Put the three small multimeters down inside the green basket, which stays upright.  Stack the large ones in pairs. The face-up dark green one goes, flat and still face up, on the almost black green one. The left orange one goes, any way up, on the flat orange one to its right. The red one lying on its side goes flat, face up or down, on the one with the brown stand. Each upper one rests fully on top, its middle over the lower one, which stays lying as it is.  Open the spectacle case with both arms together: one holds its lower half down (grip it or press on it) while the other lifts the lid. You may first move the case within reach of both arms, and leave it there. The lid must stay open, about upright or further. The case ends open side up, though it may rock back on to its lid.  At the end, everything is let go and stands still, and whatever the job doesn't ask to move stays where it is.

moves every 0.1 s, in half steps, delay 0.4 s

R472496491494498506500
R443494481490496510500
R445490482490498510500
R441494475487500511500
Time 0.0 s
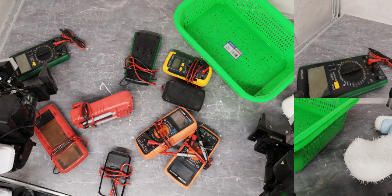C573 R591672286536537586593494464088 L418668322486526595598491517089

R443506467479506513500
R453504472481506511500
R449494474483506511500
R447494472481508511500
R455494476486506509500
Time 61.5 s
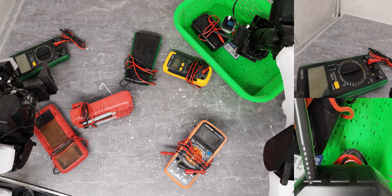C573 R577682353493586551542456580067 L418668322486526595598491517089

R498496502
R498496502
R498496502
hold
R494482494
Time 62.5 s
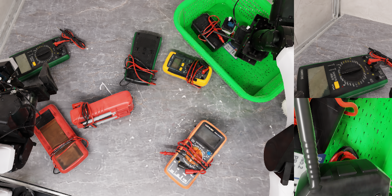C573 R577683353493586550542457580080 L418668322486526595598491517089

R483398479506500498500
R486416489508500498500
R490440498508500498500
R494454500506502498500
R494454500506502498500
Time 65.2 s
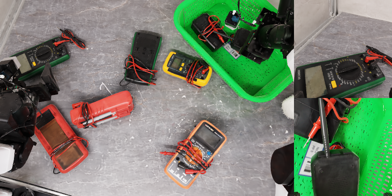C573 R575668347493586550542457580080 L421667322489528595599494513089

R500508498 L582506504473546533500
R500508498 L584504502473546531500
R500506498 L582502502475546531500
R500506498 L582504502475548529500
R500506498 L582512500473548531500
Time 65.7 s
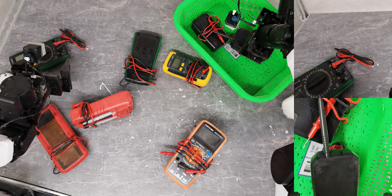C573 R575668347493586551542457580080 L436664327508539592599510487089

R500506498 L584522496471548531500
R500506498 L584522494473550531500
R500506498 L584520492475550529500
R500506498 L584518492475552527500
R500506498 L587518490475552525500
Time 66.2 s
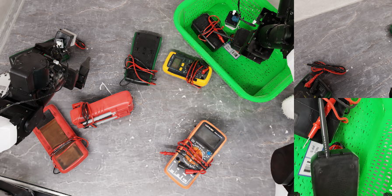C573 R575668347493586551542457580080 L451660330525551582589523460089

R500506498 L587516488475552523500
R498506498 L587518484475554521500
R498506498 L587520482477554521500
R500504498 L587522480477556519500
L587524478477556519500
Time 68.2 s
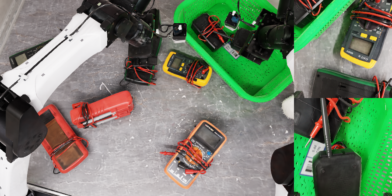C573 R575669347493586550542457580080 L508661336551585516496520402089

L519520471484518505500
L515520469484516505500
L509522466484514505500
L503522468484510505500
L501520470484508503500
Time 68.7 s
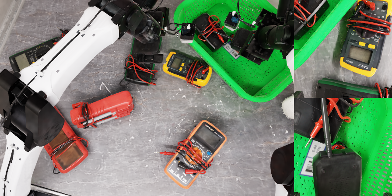C573 R575669347493586550542457580080 L513661336551586510487519403089

L501520474486506503500
L503518476486506501500
L505518476488506501500
L503518480490504502500
L503512484492502502500
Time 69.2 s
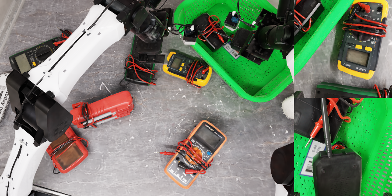C573 R575669347493586550542457580080 L514662335549587506483517403089

L502506490
L500506496
hold
L500496504
L500492504
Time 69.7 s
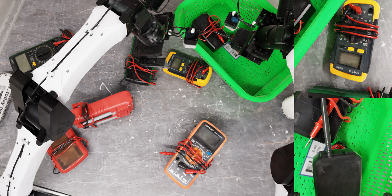C573 R575669347493586550542457580080 L515663333549587501481512403089

L500492504
L500494504
L500494504
L500494504
L500494504
L500494504
L520516501504504500500
L538540498506508500500
L540544496506508500500
L540566494504508504500
L532572497504508506500
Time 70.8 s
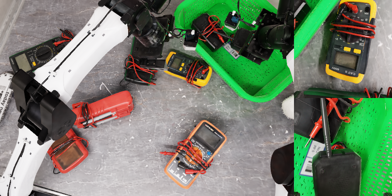C573 R575669347493586550542457580080 L515665332548588499480510403089

L518566503502504506500
L508568506502502506500
L502562508502500506500
L500560508502500506500
L500548508502500506500
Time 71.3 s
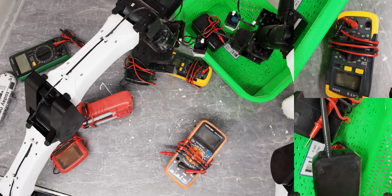C573 R575669347493586550542457580080 L522670331550587499476513404089

L498548508502500506500
L496550506502500508500
L494552504500500508500
L494554504500500508500
L494556504500500508500
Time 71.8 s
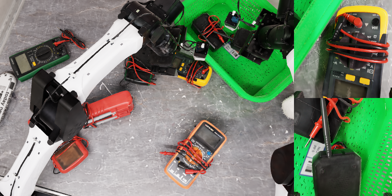C573 R575669347493586550542457580080 L524676332550587499475514404089

L494558504500500506500
L494550504500500506500
L494542504502500506500
L494532504502500506500
L494530504
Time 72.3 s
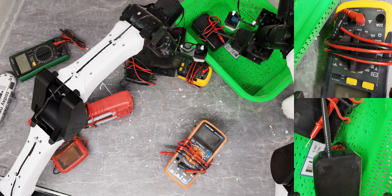C573 R575669347493586550542457580080 L524679332550587499475514404089

L494528504502500506500
L494528504502500506500
L494528502
L494524500
L496516498
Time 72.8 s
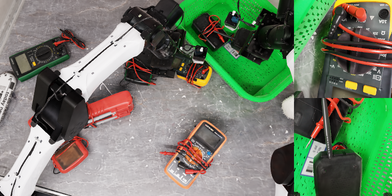C573 R575669347493586550542457580080 L524681332550587499475514404089

L498504498
hold
L500496498
L500496498
L500496498
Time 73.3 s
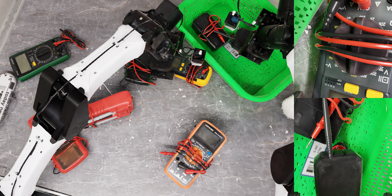C573 R575669347493586550542457580080 L523685332547588500474513404089

L500496498
L500496498
L500496498
L500496498
L500496498
L504494494498514500494
L509494488498528500494
L508494490498526500488
L505500486496518498488
L501500486496510498488
L500500490496506498488
L500500490496504498488
L500500490496504498494
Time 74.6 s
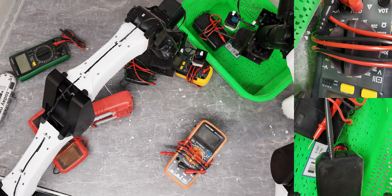C573 R575669347493586550542457580080 L524685333546589497467515407080

L500500490496502498494
L500500492496502498494
L500500492496500498504
L501500476494506500500
L500500460496512500500
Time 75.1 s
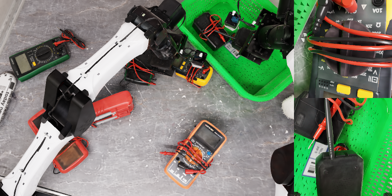C573 R575669347493586550542457580080 L524685332546589496463515408073

L500500446496516500500
L501500432494520502500
L501500430494522504500
L501500434496522506500
L499500436496522506500
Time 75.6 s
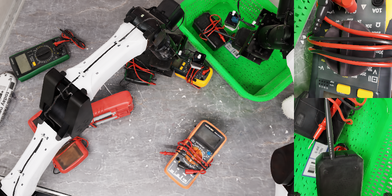C573 R575669347493586550542457580080 L524685331548588495461517410073

L500500446496516506500
L500500448494516506500
L498500452494514506500
L496500450494514506500
L496500446494516506500
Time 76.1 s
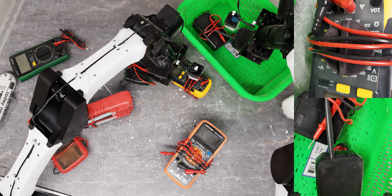C573 R575669347493586550542457580080 L523685324548587491452517414073

L496500446494516508500
L496500452494514508500
L496500456494510508500
L496500458492508508500
L498500462492506508500
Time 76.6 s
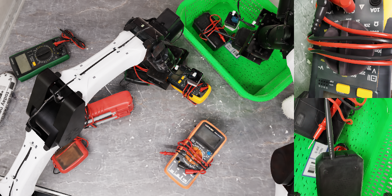C573 R575669347493586550542457580080 L523685321548587488447518417073

L498500464492506508500
L497500466492506508500
L497500468494504508500
L497500472494504506500
L499498482496502504500
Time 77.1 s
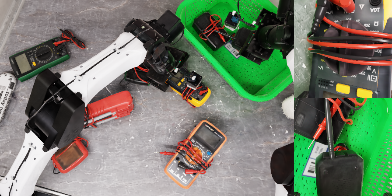C573 R575669347493586550542457580080 L523685320547587487445518419073

L499498486
L499498488
L498498490
L498498492
L498498494
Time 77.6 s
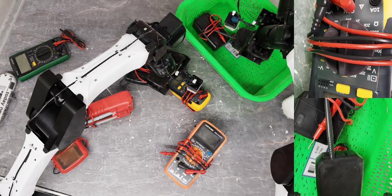C573 R575669347493586550542457580080 L523685317546588484443515419073

L498498496
hold
L500498498500500500516
L500498500500500500516
L500496506502498500511
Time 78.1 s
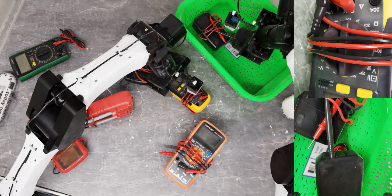C573 R575669347493586550542457580080 L523685316545588483442514420073

L501492522506496496500
L501492526506496496500
L501492526506496496500
L503492522506496496500
L505492520506498496500
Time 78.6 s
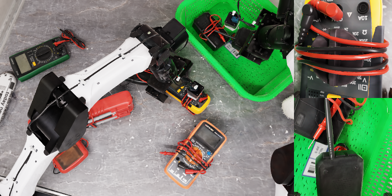C573 R575669347493586550542457580080 L523686312542588480440510421088

L503478518506498496500
L499464514506498496500
L496454508
L492444502
L494424500
L494408500
L494424500
L494450500
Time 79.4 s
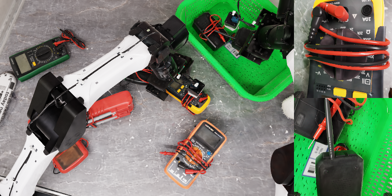C573 R575669347493586550542457580080 L523683313543588480441511420088

L492476498
L494490500
L496490502
L498490504
L498490504
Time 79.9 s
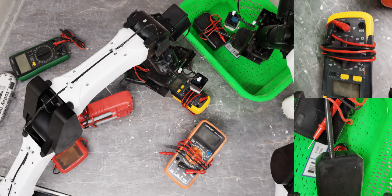C573 R575669347493586550542457580080 L523672313544588482441513420088

L498490504
L498492504
L498494504
hold
L498506502
L500508502
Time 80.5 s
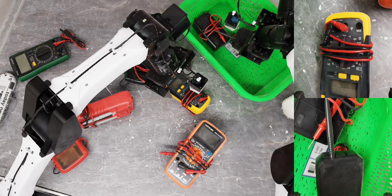C573 R575669347493586550542457580080 L522671312544588481441513420088

L500508500
L500506500
L500506500
L500506500
L502506500
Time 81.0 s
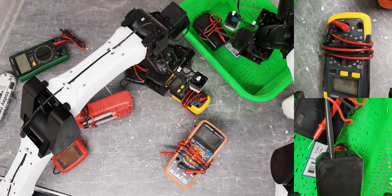C573 R575669347493586550542457580080 L522670313544588483441514420088

L502504500
L502504500
L502504500
L473502511498490502500
L445502520496480502500
L441496521498480502500
L436478535502476498500
L440468539506474496500
L451474526504480496500
R489478485498502504509 L443480528502478498500
R477456471496504508509 L439484531502476498500
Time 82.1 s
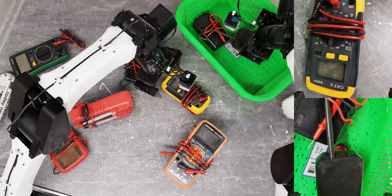C573 R575669347493586550542457580080 L515674313542589481447507416088

R477452469496504510505 L445486524500480500500
R464430460497506512500 L439484529502478500500
R452410452499506516500 L437482531502476500500
R454410456501506514500 L445484522502480500500
R444422448499506516500 L439484525500476500500
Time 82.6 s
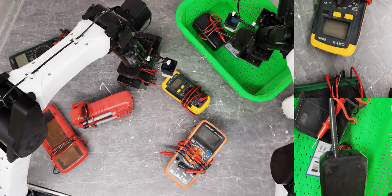C573 R574669345492588547543460581088 L501671319544589489462508408088

R441442439493508518500 L433484525500476500500
R449464442491508518500 L443486520500480500500
R443470441491508518500 L437486523500478500500
R439472437493510520500 L433486525502476500500
R446472448495508516500 L445488518500480500500
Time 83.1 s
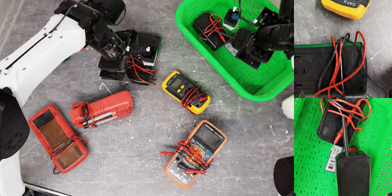C573 R568660339488588546548465580088 L488670324545589495476506403088

R442466451499510518500 L435488521500476502500
R438464451499510520500 L433486523500476502500
R448468454499510518500 L441488515500480502500
R442468451499510518500 L435488517500478502500
R438470449497510520500 L429488517498476500500
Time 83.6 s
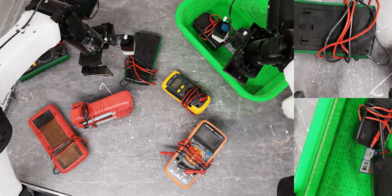C573 R558660328481591538554477581088 L474669329544590501492505400088

R448474454497510516500 L441490513498480500500
R444484451497510518500 L433490515498476500500
R444496450497510518500 L431490513498476502500
R452498456497510516500 L444490510498480502500
R450502460497510516500 L435490513498478502500
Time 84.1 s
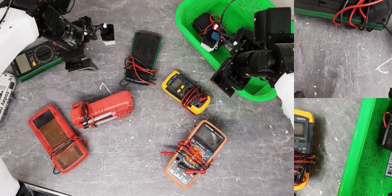C573 R548660318475591534559487579088 L461669333543590506508503400088

R450508462497510518500 L429490513498476502500
R458506464497510514500 L440490509498480500500
R471494479501506512500 L436490509498478502500
R482478495508504508500 L440490507496478502500
R490472498508504506500 L444490506496480502500
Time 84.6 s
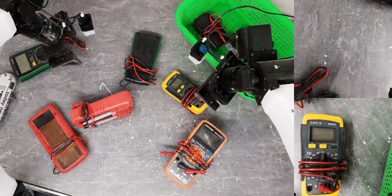C573 R540664309470591529564497577088 L448668337541591512523502403088

R492472496508502504500 L460488504498486500500
R492474494506502504500 L468488505498488500500
R494476492506500504500 L474486505498490500500
R494478494 L472486507500490500500
R494486496 L472486509500490500500
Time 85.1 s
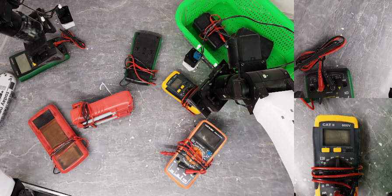C573 R536667306467590528566501575088 L435669339538591516538500407088

R496498498 L476488509500492502500
R498506498 L482488509500494502500
R500506498 L484490507500494502500
L482492507498494500500
L482496505498494500500
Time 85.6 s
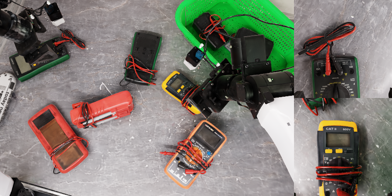C573 R535664306465589531567500575088 L429668340537591518544499410088

L486496505
L494498504
hold
hold
hold
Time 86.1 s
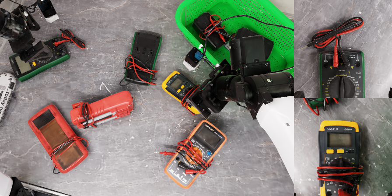C573 R535664306465589530566500575088 L426667341536591520548500412088

hold
hold
L500506500
L500510498
L500510498
L500508500
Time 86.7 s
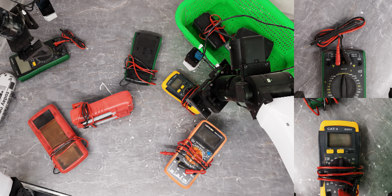C573 R535664306465589530566500575088 L425666342536591520548501412088

L500504500
hold
hold
hold
R485522511
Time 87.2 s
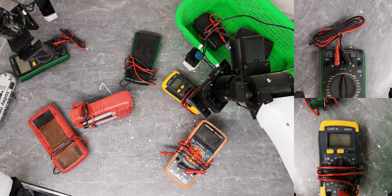C573 R535664306465589530566500575088 L425666341536591519548499412088

R469544523498496498500
R461562528
R459572530498496498500
R475560529
R489548528
R497548520
R499550512
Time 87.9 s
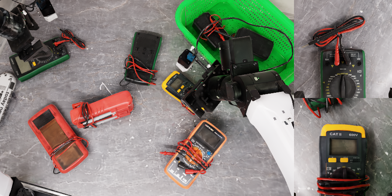C573 R531670307465589528564502577088 L425667341536591519548499412088

R500548508
R500534508
R500528508
R500528506
R500532504
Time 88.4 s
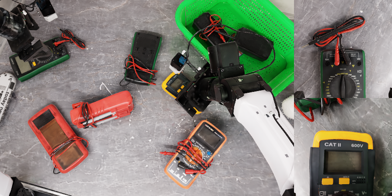C573 R528679309464589529564501577088 L425667341536591519548499412088

R502538502
R502538502
R502532502
R502526502
R500518504
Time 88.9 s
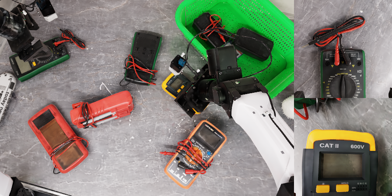C573 R528682310464588530564500577088 L425667341536591519548499412088

R502518502
R502518500
R502518500
R502516500
R502510500
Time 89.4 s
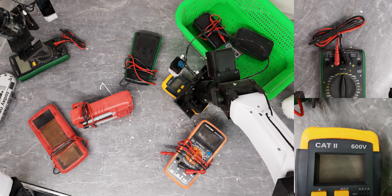C573 R528684310464588530564500577088 L425667341536591519548499412088

hold
hold
hold
hold
R500498500500498500495
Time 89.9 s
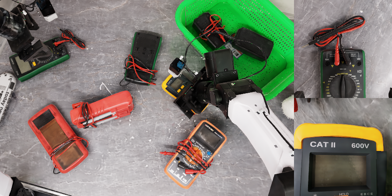C573 R528687310465589529564501577088 L425667341536591519548499412088

R500498500500498500495
R498498500500498500492
R498498500500498500492
R498498500500500500492
R500498500500500500492
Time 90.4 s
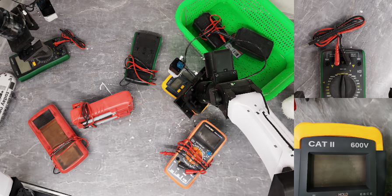C573 R529687310465589529565500576085 L425667341536591519548499412088

R500498500500500500492
R502498502500500500492
R504496504502500500492
R504496504502500500495
R504496504502500500495
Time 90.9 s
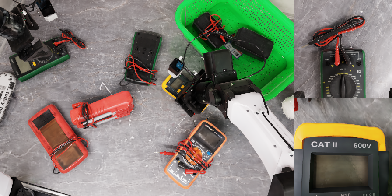C573 R528687310465589529564500577072 L425667341536591519548499412088

R502496504502500500506
R500498504
R500488504
R500480504
R500460504
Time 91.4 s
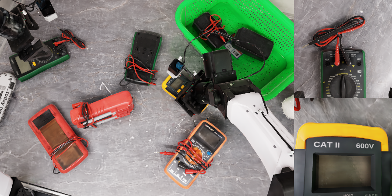C573 R528687310465589528564501577068 L425667342536591519548499412088

R498442504
R498424506
R498412506
R498422504506500502500
R498436502506500502500
R498448500508500502500
R498452502508500504500
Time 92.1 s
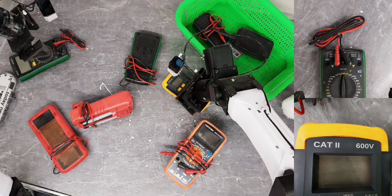C573 R528683310466590526564502577068 L425667342536591519548499412088

R498450506510500504500
R498450506512500505500
R496454508512500505500
R496466508510500504500
R496486506
